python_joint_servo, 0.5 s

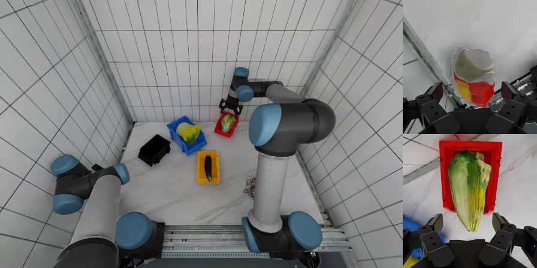R joints -178 -61 82 -109 -83 26, 655 -110 168, -4 13 -99, -41 -91 -10, 74. L joints -154 -115 148 -117 -94 56, 154 509 106, -5 -9 -99, -49 -86 10, 85. Camera -133 56 898, 65 0 -76, 0 -100 -1
right.servo_j([-3.100, -1.068, 1.429, -1.900, -1.444, 0.459])
right.gripper.move(0.074)
left.servo_j([-2.697, -2.012, 2.575, -2.046, -1.633, 0.971])
left.gripper.move(0.085)

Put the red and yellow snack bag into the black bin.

left.servo_j([-2.704, -1.927, 2.649, -2.203, -1.633, 0.964])
